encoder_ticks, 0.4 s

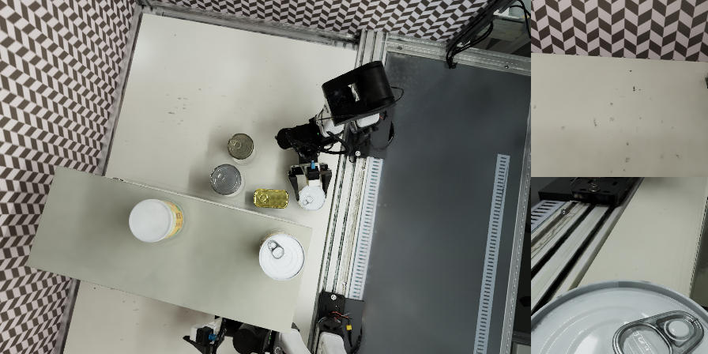R joints 27 102 11 48 -74 -42, 118 -63 47, -27 94 -20, 96 27 -2, 74. L joints -2 91 14 68 -6 -1, 379 316 120, 98 9 -16, 9 -100 0, 95. Camera 232 4 1038, 3 -9 -100, -98 -18 -1
2356,3206,2170,2593,1207,1573,74,2030,3085,2213,2825,1979,2039,95

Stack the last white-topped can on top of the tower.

2373,2718,2230,2184,1250,1714,33,2030,3085,2213,2825,1979,2039,95
